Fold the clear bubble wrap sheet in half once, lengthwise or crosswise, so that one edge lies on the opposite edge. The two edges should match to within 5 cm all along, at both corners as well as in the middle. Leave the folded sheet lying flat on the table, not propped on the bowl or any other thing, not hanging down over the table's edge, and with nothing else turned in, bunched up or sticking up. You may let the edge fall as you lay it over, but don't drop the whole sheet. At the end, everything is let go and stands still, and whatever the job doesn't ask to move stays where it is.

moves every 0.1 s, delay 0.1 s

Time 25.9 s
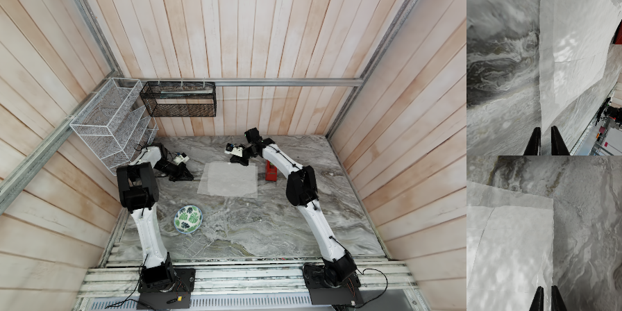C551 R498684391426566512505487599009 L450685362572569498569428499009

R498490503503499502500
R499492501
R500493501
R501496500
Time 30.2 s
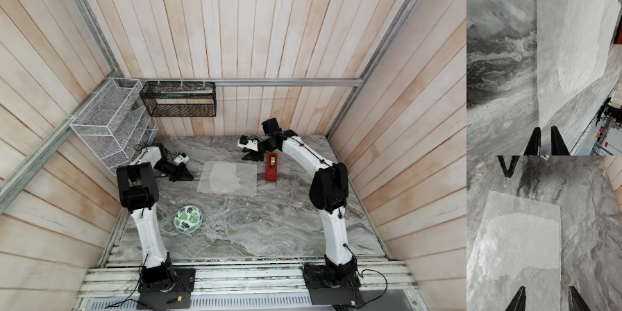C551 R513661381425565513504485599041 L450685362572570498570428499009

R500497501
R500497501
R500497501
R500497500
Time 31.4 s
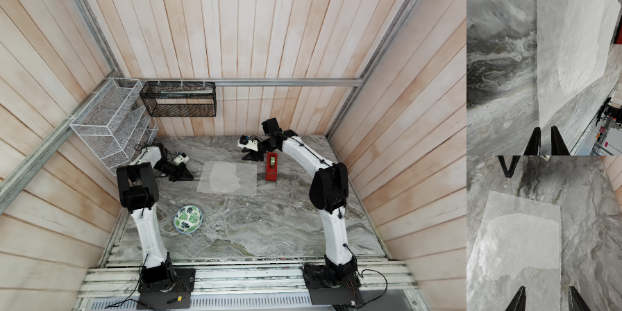C551 R513661381425565513504485599041 L450685362572570498570428499009

R499497500
R500497501
R500497501
R500497501
R499497500
R500497500
done
